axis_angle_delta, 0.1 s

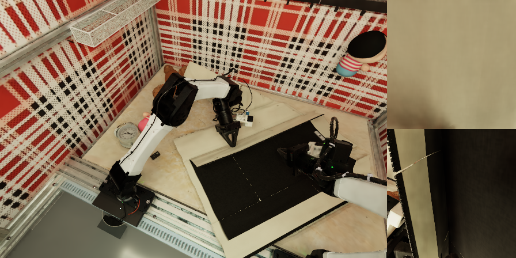R 343 -161 87, 55 64 -54, -36 -40 -84, 0. L 323 15 55, -49 -53 -69, -45 -52 72, 7. Camera -116 -7 700, 55 24 -80, 40 -92 0

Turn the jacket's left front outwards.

right position: 1.2 1.4 -0.9; rotation: -0.67 0.50 0.55 0.1
left position: 0.0 0.0 0.0; rotation: -0.47 0.86 0.19 0.1; gripper: 0.0
